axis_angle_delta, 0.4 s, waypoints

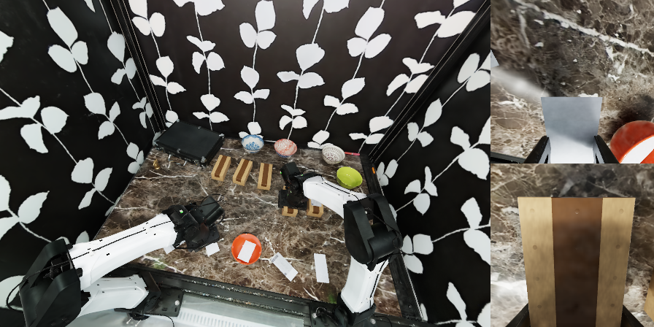R 371 -160 30, 22 -3 -98, -5 -100 2, 60. L 183 144 74, 18 -13 -97, 45 -87 20, 40. Camera -61 19 797, 64 2 -77, 7 -100 3

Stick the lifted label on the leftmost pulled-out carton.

right position: 0.7 0.1 4.8; rotation: 0.80 -0.60 0.06 1.8; gripper: 7.2
left position: 2.6 -2.0 4.2; rotation: -0.25 -0.69 -0.68 20.6; gripper: 2.8
